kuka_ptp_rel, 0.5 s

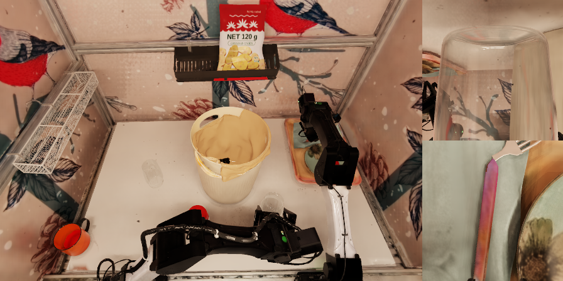R joints -2 152 147 -69 26 72, 559 -399 74, 22 -46 -86, -96 -24 -12, 30. L joints -82 122 92 -38 -56 116, 199 -138 124, 85 -9 -53, 12 99 2, 75. Camera -125 50 876, 64 1 -77, -1 -100 -2

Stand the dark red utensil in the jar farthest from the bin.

R: PTP_REL {A1 -1.47, A2 4.40, A3 3.28, A4 3.61, A5 -0.15, A6 2.61}
R: GRIP(28.7)
L: PTP_REL {A1 0.05, A2 0.85, A3 -1.61, A4 2.47, A5 0.02, A6 0.02}
L: GRIP(64.2)
